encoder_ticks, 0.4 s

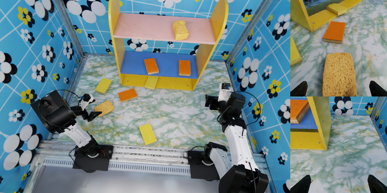R joints -14 47 27 -10 -12 -7, 296 -341 164, 87 0 -49, 0 -100 0, 89. L joints 45 94 41 -54 62 109, 238 329 75, 52 -72 -45, -81 -59 0, 94. Camera -175 25 871, 53 2 -85, 6 -100 1
1894,2581,2354,1930,1912,1969,89,2561,3114,2510,1432,2752,3293,94

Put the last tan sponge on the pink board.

1894,2581,2354,1930,1912,1969,90,2561,3218,2458,1605,2745,3290,94
